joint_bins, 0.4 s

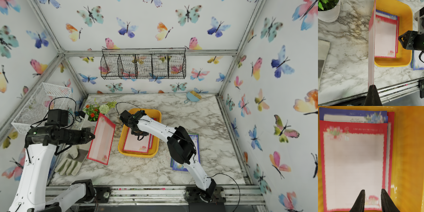R joints 53 129 115 -67 20 56, 326 39 106, 35 -8 -93, -9 -99 5, 27. L joints 6 61 74 -79 23 0, 209 263 270, 42 -33 -85, -6 -94 34, 1. Camera -120 -65 901, 63 0 -77, -1 -100 -1

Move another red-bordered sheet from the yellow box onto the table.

129 151 138 139 129 129 71 128 128 128 128 128 128 0
